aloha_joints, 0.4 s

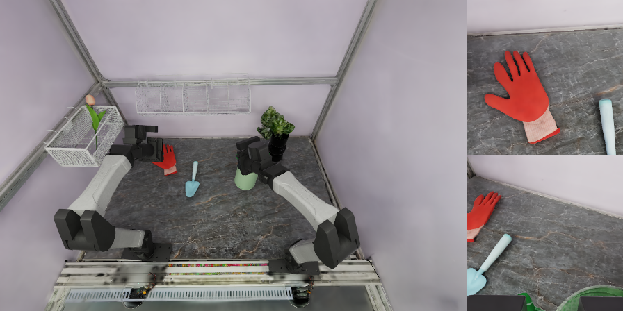R joints 34 78 64 -16 -4 4, 328 -65 194, 67 54 -51, 57 -81 -11, 7. L joints 1 74 71 -41 -1 0, 339 311 206, 71 2 -70, 2 -100 -1, 48. Camera -180 -79 875, 64 5 -77, 7 -100 -1
[0.012, 1.290, 1.236, -0.720, -0.016, 0.006, 0.65, 0.592, 1.369, 1.113, -0.283, -0.074, 0.077, 0.09]

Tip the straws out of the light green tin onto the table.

[0.012, 1.290, 1.236, -0.720, -0.016, 0.006, 0.66, 0.481, 1.248, 1.001, -0.143, 0.016, 0.211, 0.00]
